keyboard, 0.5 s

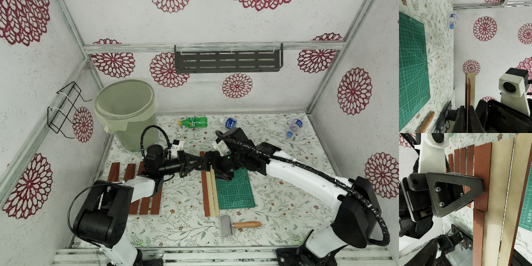R 11 667 375, -73 67 9, 68 74 2, 76. L -10 693 439, 94 12 31, 12 -99 1, 4. Camera 878, -1 77 64, 100 2 0

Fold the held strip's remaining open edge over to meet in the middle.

R> a5 r3 w1 q2 l10 L> j2 x4
